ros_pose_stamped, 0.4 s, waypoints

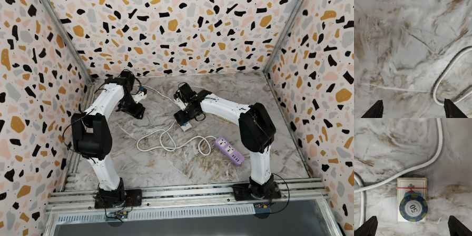R 362 -13 82, 29 20 -93, 54 -84 -2, 88. L 373 237 120, 11 -7 -99, -55 -84 0, 72. Camera -155 40 879, 54 -1 -84, -5 -100 -2
right_pose: {position: {x: 0.3624, y: -0.0133, z: 0.0823}, orientation: {x: -0.944, y: -0.275, z: -0.171, w: 0.058}}
right_gripper: {position: 0.0882}
left_pose: {position: {x: 0.3726, y: 0.2370, z: 0.1201}, orientation: {x: 0.957, y: -0.285, z: 0.060, w: 0.017}}
left_gripper: {position: 0.0722}

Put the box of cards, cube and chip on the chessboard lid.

right_pose: {position: {x: 0.3647, y: -0.0092, z: 0.0742}, orientation: {x: -0.944, y: -0.273, z: -0.178, w: 0.050}}
right_gripper: {position: 0.0880}
left_pose: {position: {x: 0.3698, y: 0.2426, z: 0.1276}, orientation: {x: 0.955, y: -0.286, z: 0.075, w: 0.022}}
left_gripper: {position: 0.0725}
